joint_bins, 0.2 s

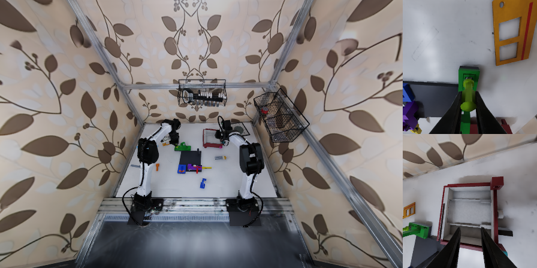R joints 11 111 81 -21 -11 19, 490 -180 113, 57 31 -76, 4 -94 -35, 34. L joints -19 133 120 -77 0 -112, 433 166 74, 0 0 -100, 100 7 0, 21. Camera -140 -64 896, 64 2 -77, 1 -100 -2

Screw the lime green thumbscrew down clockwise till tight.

124 152 153 114 140 118 92 128 128 128 128 128 128 0
